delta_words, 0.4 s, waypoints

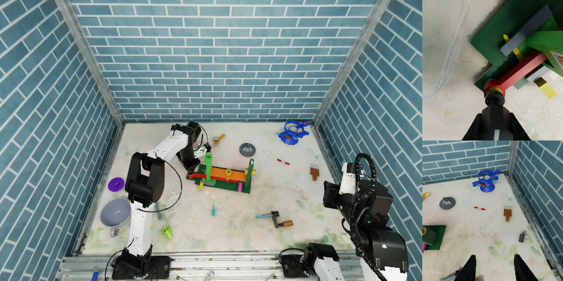R 401 611 319, 16 52 84, 98 -1 -19, 42. L -91 821 511, 3 100 -1, 60 -3 -80, 30. Camera 903, 1 77 64, 100 -1 0

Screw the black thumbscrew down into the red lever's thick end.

R right 1 tipaway 0 open 1 L left 1 down 1 tipaway 0 open 13
